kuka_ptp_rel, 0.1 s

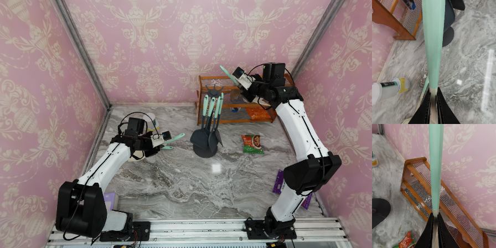R joints 9 103 116 -43 -12 -47, 503 -195 363, 81 33 -49, 58 -60 55, 9. L joints -10 79 58 -34 27 61, 330 166 152, 42 -54 -73, -91 -28 -32, 11. Camera -121 60 857, 63 -1 -77, -1 -100 1

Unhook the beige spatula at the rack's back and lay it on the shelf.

R: PTP_REL {A1 0.50, A2 0.90, A3 1.55, A4 -0.33, A5 2.35, A6 -1.12}
R: GRIP(0.4)
L: PTP_REL {A1 0.26, A2 -0.50, A3 -1.12, A4 -0.47, A5 -1.61, A6 1.48}
L: GRIP(0.0)
